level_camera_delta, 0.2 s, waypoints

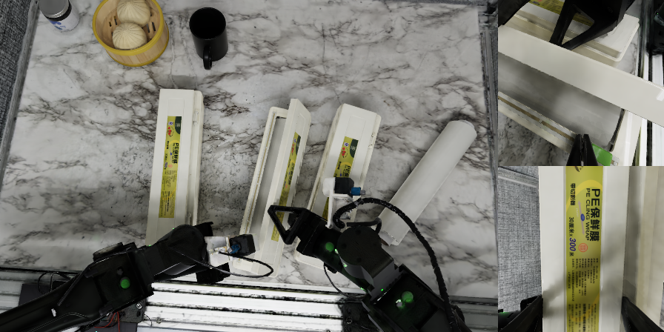R 64 654 46, -70 50 52, 52 85 -13, 72. L -19 690 -7, 74 65 16, 21 0 -98, 0. Camera 780, 0 98 21, 100 0 0

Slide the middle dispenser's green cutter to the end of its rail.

R500500500500500500494 L493503486499503502500
